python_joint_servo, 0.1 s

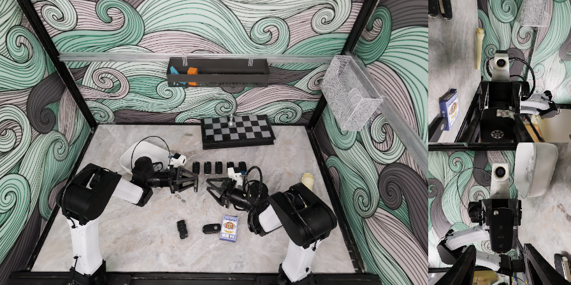R joints 25 103 21 80 -40 90, 295 -48 152, 42 91 -1, -2 -1 -100, 51. L joints -21 117 45 69 68 -90, 321 7 149, 0 -100 -1, 3 -1 100, 33. Camera -127 -63 887, 65 0 -76, 1 -100 0
right.servo_j([0.429, 1.797, 0.372, 1.402, -0.701, 1.575])
right.gripper.move(0.051)
left.servo_j([-0.368, 2.037, 0.785, 1.209, 1.187, -1.567])
left.gripper.move(0.033)

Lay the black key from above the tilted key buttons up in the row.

right.servo_j([0.429, 1.797, 0.372, 1.400, -0.701, 1.575])
right.gripper.move(0.052)
left.servo_j([-0.366, 2.044, 0.790, 1.234, 1.180, -1.573])
left.gripper.move(0.000)
